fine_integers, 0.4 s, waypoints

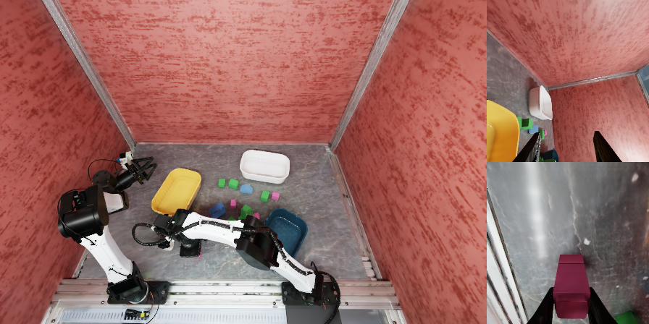R 139 119 58, -1 -1 -100, 100 4 -1, 32. L 447 320 204, 68 -73 7, -16 -6 99, 51. Camera -114 -64 906, 63 0 -78, 0 -100 0
13904,11931,5804,21730,22677,-284,3174,44735,32040,20403,14800,4555,7323,5136

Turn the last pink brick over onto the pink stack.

13934,11970,6510,21826,22588,-224,5614,44738,32032,20430,14782,4520,7343,5196
